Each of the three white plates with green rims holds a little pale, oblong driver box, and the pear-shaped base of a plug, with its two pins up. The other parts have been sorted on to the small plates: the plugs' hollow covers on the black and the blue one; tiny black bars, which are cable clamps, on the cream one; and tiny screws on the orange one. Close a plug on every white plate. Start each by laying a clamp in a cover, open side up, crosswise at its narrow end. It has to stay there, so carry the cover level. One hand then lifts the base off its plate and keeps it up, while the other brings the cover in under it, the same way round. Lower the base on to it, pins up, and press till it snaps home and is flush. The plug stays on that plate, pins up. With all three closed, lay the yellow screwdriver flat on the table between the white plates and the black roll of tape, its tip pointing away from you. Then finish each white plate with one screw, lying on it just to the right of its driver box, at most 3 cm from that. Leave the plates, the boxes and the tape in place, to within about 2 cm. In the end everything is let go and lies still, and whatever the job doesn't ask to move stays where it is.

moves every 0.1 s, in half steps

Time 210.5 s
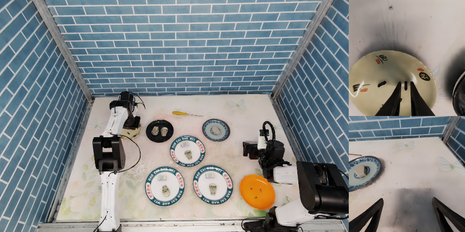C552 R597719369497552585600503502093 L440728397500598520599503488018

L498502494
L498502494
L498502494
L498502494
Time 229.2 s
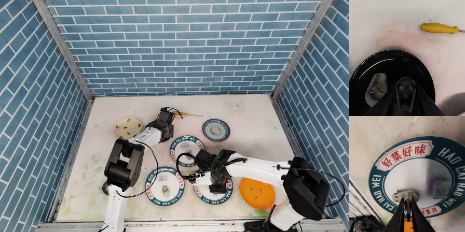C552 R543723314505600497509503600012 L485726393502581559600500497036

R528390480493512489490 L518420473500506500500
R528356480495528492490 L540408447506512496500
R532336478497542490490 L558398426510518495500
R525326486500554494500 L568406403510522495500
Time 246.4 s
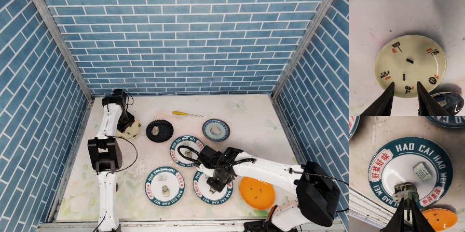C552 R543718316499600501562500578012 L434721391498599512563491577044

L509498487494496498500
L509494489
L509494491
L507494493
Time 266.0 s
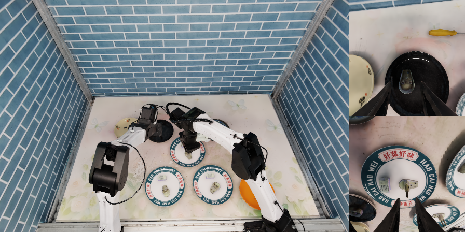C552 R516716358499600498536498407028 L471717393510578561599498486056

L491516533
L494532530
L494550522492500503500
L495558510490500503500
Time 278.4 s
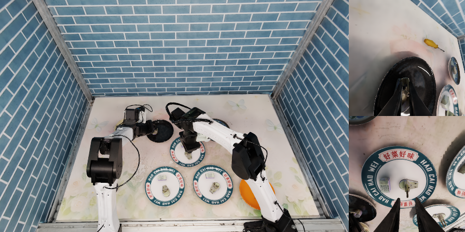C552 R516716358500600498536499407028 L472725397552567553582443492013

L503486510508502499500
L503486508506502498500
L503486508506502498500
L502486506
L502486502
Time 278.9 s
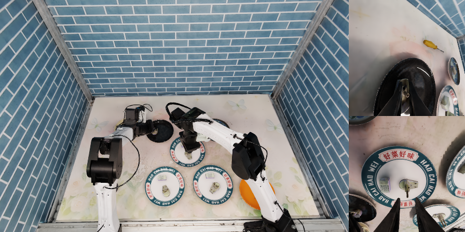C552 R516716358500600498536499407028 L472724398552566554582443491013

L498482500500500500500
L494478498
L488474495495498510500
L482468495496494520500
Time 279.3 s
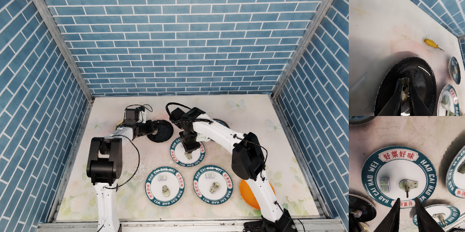C552 R516716358500600498536499407028 L471725397551568553582444492013

L478460494501494540500
L479454490503492556500
L481450488511494569500
L493446487516498574500
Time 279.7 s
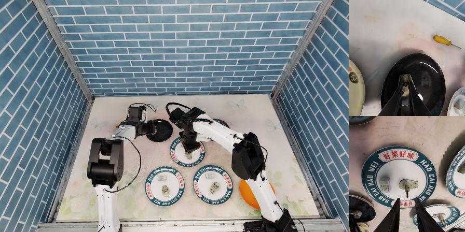C552 R516716358500600498536499407028 L469724396532578554594466494013

L499448486521502568540
L499456484521504562540
L500470480514504545524
L503474484510506531500
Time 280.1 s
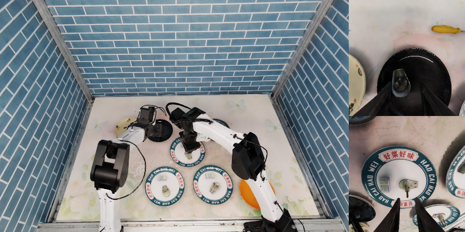C552 R516716358500600498536499407028 L472723393514581557599492487055

L501468492509502517500
L498464496507500509500
L498462498508500505500
L500460500508500503500
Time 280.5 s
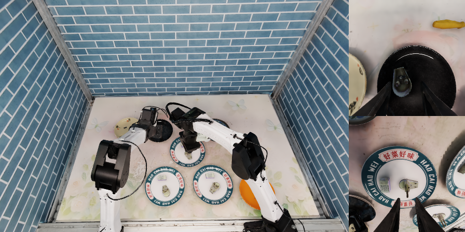C552 R516716358500600498536499407028 L471724392511581557599497485056

L500460500508498503500
L500460500508498501500
L502464500508498501500
L504476498
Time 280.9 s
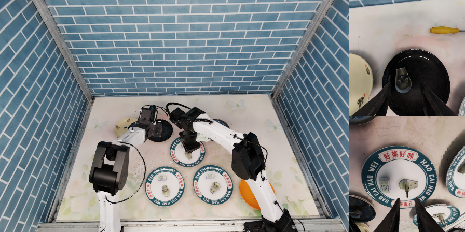C552 R516716358500600498536499407028 L471719392510579560599498486056

L502492498
L500506498
L498508498
L498506500
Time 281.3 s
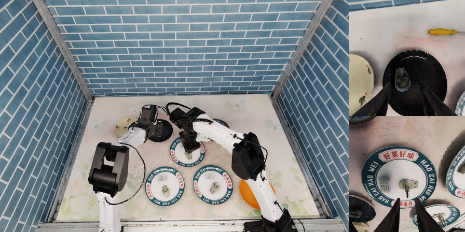C552 R516716358500600498536499407028 L472718392510579561599498486056

L498506500
L500504502
L500504502
L500504502
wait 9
R498506504 L496504502500498502507
R493510507502498502500 L494504504500494502507
R491524509 L489510507500490502500
R489538509504496502500 L487514509502486500500
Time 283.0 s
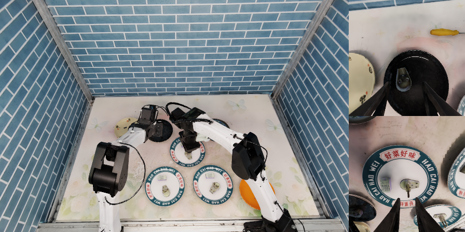C552 R516716359499600499536500407028 L471719392508579561599499488063

R494548506 L489520509502486500500
R496552504 L491524509502488498500
R496542506500496500500 L496530504500492500500
R496534506 L496536498
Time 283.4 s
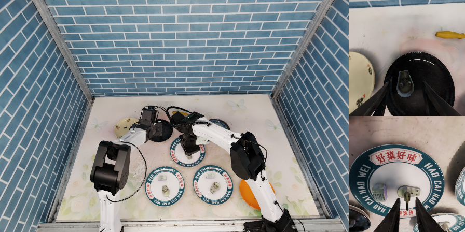C552 R516722358499600499536499407028 L470721394506578563600498493063

R498526504 L497536492
R500528500498498498500 L497534488494500502500
R500522500 L499528490
R498516502 L499522492
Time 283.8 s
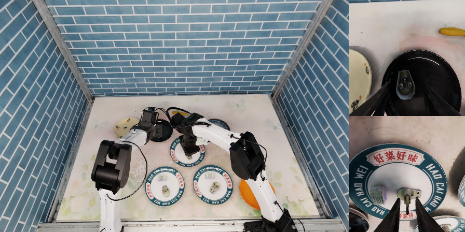C552 R516724358499600499536499407028 L470724394505578562600498494063

R498516502 L499518492
R498516502 L499514492
R500516502 L499514492
R500516502 L499514492
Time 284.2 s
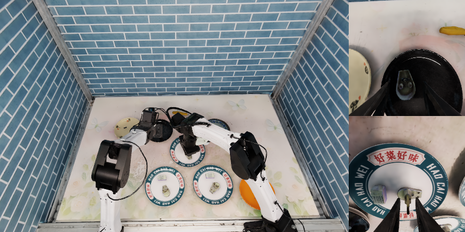C552 R516724358499600499536499407028 L470724393505578562600498494063

R500516500 L498512494
R500514500 L498510494
R500510500 L500504496
R502504500 L500504496
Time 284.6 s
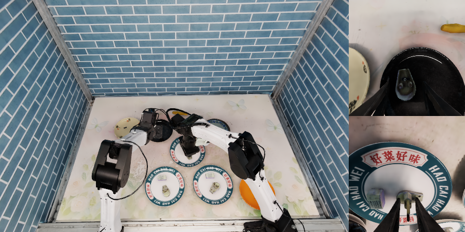C552 R516726358500600498537498407028 L470725393505579561600498494063

L500504496
R500496502 L500502498
R500496500 L500504498
R500496500 L500502498
R500496500
R500496500
L500502498
L500502498
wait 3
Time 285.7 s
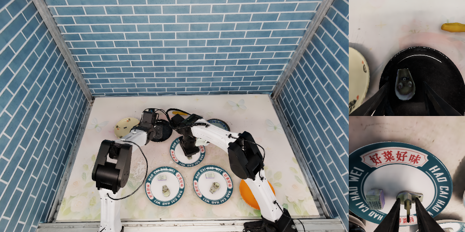C552 R516726358500600498537498407028 L470726393505579561600498494063

hold
hold
hold
hold
R500496500500500500472 L500500500500500500469
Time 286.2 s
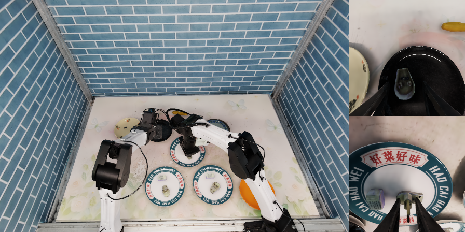C552 R516726358500600498537498407020 L470726392505580560600498494056

R500498500500500500472 L500500500500500500469
R500496500500500500489 L500496502502500500483
R500498500500500500489 L502494504504500500495
R500498500500500500488 L500494504504500500495
L502494504504500500495
L500492502502500500505
L500490498500500500500
L499484492496500500500
L499476488494500502500
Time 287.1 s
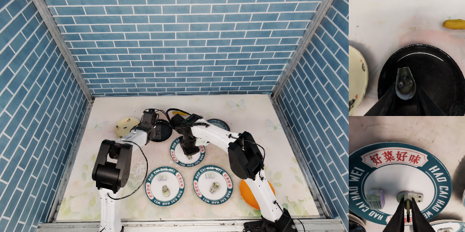C552 R516726358500600498537498407012 L469726392505580559600498494037

L498470480484500501500
L496466472476500500500
L498460470466500499500
L498458472462500497500
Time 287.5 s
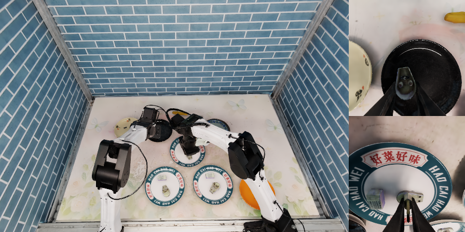C552 R516726358500600498537498407012 L469723390504586550600499494037

L500460476460500495500
L499478468454498494500
L494492469454498496500
L490490475460496495500
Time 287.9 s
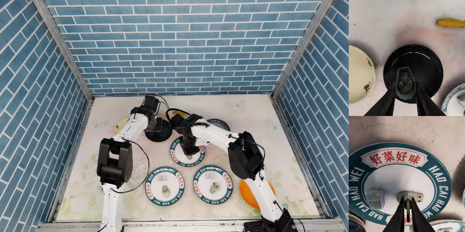C552 R516726358500600498537498407012 L471716391506593537600497492037

L491484491474496496500
L492480505486494495500
L494486504492496495500
L494492498494496496500
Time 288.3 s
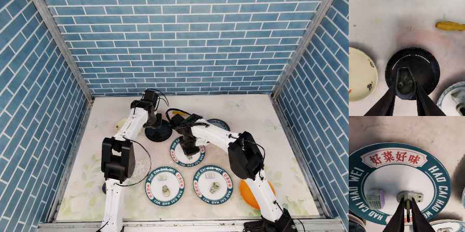C552 R516726358500600498537498407012 L471714393507594533600495493037

L493498491494496498500
L492496495496496498500
L492496497
L492496499
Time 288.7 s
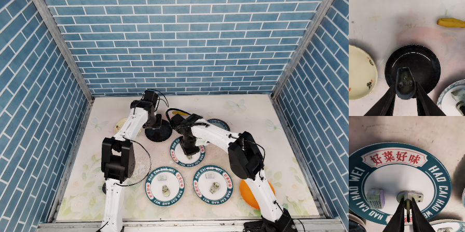C552 R516726358500600498537498407012 L471714392507595531600495493037

L494496502
L496494502
L500496502
hold
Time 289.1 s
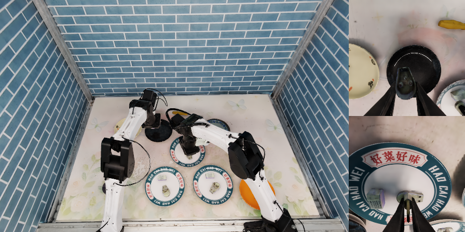C552 R516726358500600498537498407012 L470714392507595530600494495037

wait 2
R502496496498500500490
R507490493496500498490
R511472489494500496490 L503496510508500501500
R513456485493500493490 L507492519516502499500
R515434483493488493490 L510488523524502500500
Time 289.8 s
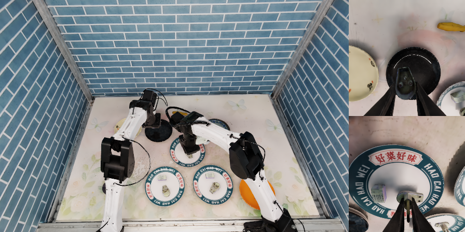C552 R516721358501600497537497407012 L471715393508594532600494495037

R518424479493478493490 L512480521530504502500
R518420479490450495490 L519458514540506501500
R518418481490426495490 L523428516550508502500
R509420491498400500490 L538418503552516500500
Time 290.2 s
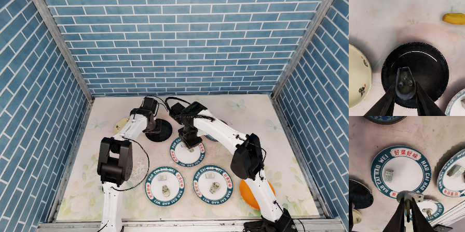C552 R516708358500600498553499415012 L471720391508593536600494495037

R502434494502384500490 L548422496552520500500
R502452494508376499490 L554440472542526501500
R500454498516372501490 L558454458532530501500
R507454491518368497490 L562458447526536500500
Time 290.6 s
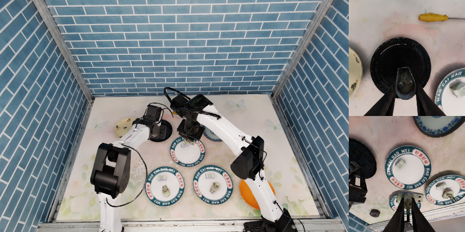C552 R515695359495600503592506462012 L479717383513587548598495481037

R509432489522366500490 L567460437520540500500
R502412494528366502490 L574460430518542497500
R500408496532366501490 L578460428518544497500
R496414498536374499490 L580464426516544497500
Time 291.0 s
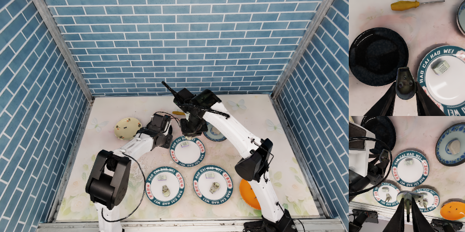C552 R516683359489599511597508524012 L489717371522586546593496463037

R501422492535380495490 L578468426516544495500
R501438490529404494490 L576470426516544495500
R496450494524424496490 L574474426514544495500
R497472492514450497490 L571474439517540493500
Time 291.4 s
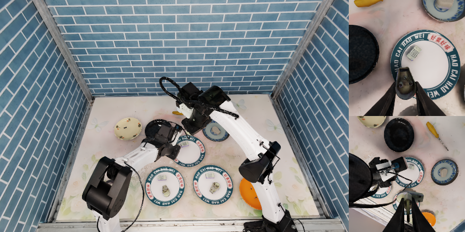C552 R516675359484597518577501564012 L499718358531585542584496445037

R495484492508470499490 L570478449517536493500
R493488491504482500490 L565482469519530491500
R493488493502490502490 L562484483519526491500
R493488493502494504490 L554488502519518489500
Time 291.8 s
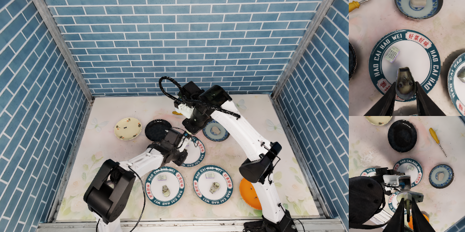C552 R516673359483597519571499570012 L508718353538584540576496436037

R495496492 L545500512517514491500
R495504490 L537514515513510493500
R497502492 L533520517510508495500
R496496496 L527512512510506495500
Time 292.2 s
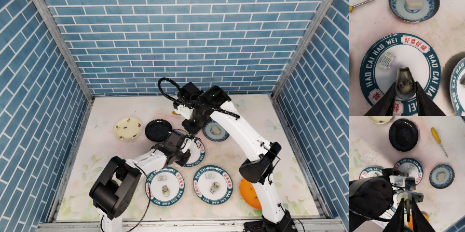C552 R516674358483597518570499571012 L512721355541582541574497433037

R498494498 L525502512510506495500
R498494500 L521496508510506495500
R498496500 L516496505508506497500
R496500502 L516494503508506497500
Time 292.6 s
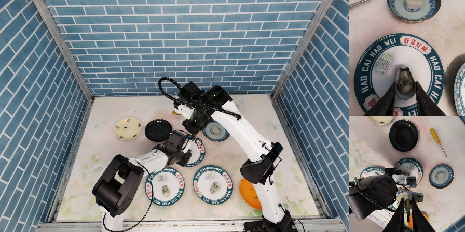C552 R516673358483597519570499571012 L513724356541581542574497433037

R496502502 L514492501506506496500
R496502504 L514490501506506496500
R496500504 L514490499506506498500
R496500504 L514490501506506498500
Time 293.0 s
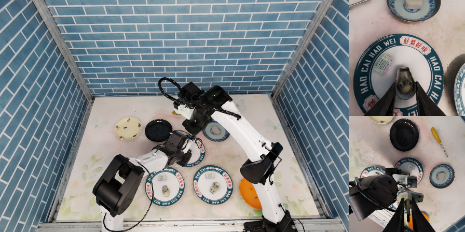C552 R516673357483597518570499571012 L514724356542581542574497432037

R496500504 L512490501506506498500
R496500504 L508492503506504498500
R498500504 L504494502
R498500504
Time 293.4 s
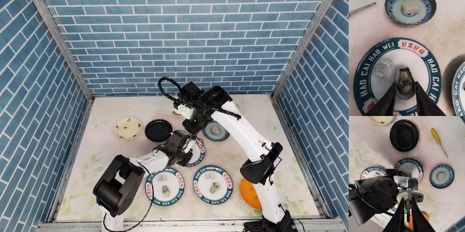C552 R516673358482597519570499571012 L515723356543579543572498431037

hold
L498500496
L498500496
L496500496
L496500496
L496500498
hold
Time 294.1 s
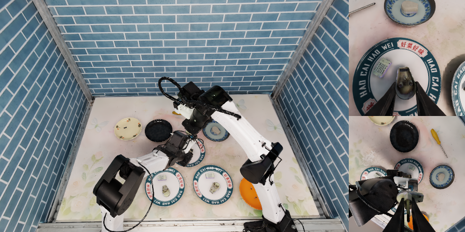C552 R516673358482597519570499571012 L515723356543579543572498431037

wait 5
L500498502
L500500502
L500506502
L500510502
L500514502
L500514502
L500514502
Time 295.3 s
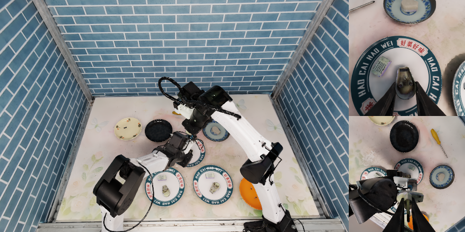C552 R516673358482597519570499571012 L515724356543579543572498431037

L500512502
L500510502500498500514
L502510504500498500513
L502510504500498500509
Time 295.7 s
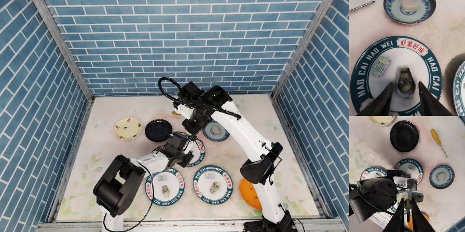C552 R516673358482597519570499571012 L515724356544579543572498431049

L500510502
L500510502
L498512500
L498512500
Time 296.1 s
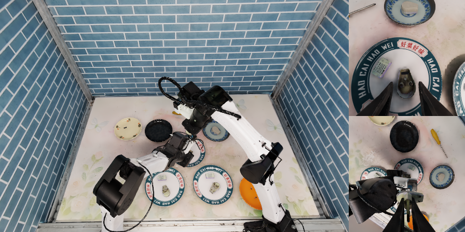C552 R516673358482597519570499571012 L515724356544578544572498431049

L498512500
L496508496496500502500
L496500494496500502500
L491484487
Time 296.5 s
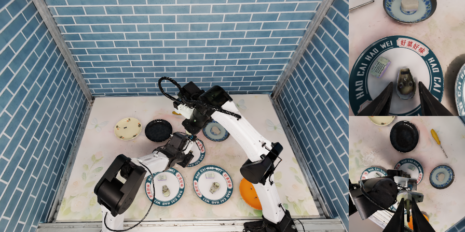C552 R516673358482597519570499571012 L515725356544579543572498431049

L483472481496500502500
L465454461
L450434446498500500500
L433412436500502494509
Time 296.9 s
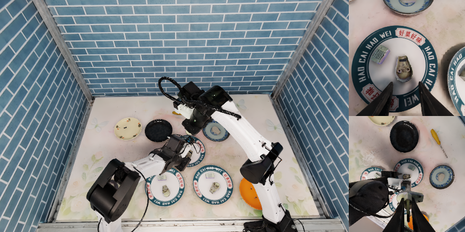C552 R516673358482597519570499571012 L510722349542581541572498431051

L425404436503504490509
R496516504498498498490 L399408436503504486505
R492530505498496498490 L385416433503506484500
R490572505491490489490 L375424434507508485500
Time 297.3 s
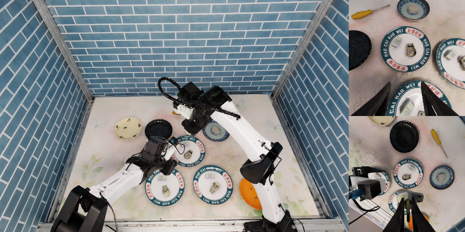C552 R515675358483597518570499572012 L493708341546576545574495433058

R490610503483486483490 L377428434511508485500
R492632503482482478490 L400450448515508489500
R490658505478480474490 L423470460515510493500
R490664505480480476490 L460498473508512499500
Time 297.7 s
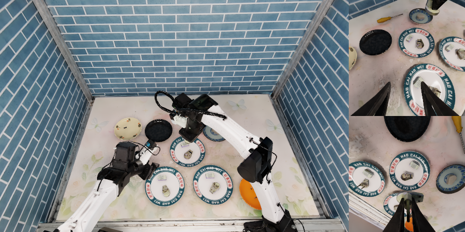C552 R515694358493600507565499576012 L474701336548570553576496436058

R490658505484482479490 L482510480504510500500
R494626500489486487490 L499504486504510500500
R496598500495490492490 L505494490504508498500
R503568492496492494490 L504486496506508496500
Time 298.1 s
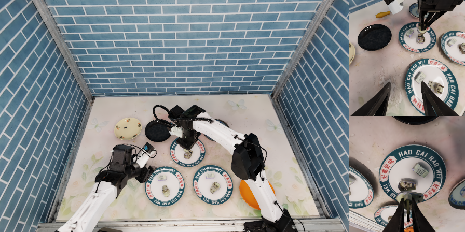C552 R514713359499600500561500579012 L473704334547572551575497434058

R507552489494494494490 L504484496506508496500
R509536487495496492490 L504484498506506496500
R507524489494496494490 L504484498506506496500
R507520489494496494490 L502486498506504496500
